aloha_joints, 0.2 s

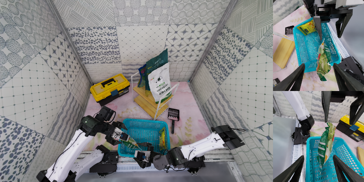R joints 104 72 34 10 34 -1, 7 68 177, 36 84 -40, 93 -28 26, 73. L joints -31 50 64 -84 33 82, 82 151 242, -7 -61 -79, -89 40 -23, 75. Camera -107 66 894, 63 -1 -78, -3 -100 -1
[-0.547, 0.878, 1.112, -1.471, 0.569, 1.431, 0.81, 1.817, 1.263, 0.599, 0.177, 0.601, -0.021, 0.79]

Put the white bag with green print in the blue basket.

[-0.495, 0.964, 1.294, -1.544, 0.633, 1.274, 0.76, 1.748, 0.967, 0.566, -0.147, 0.551, 0.016, 0.80]
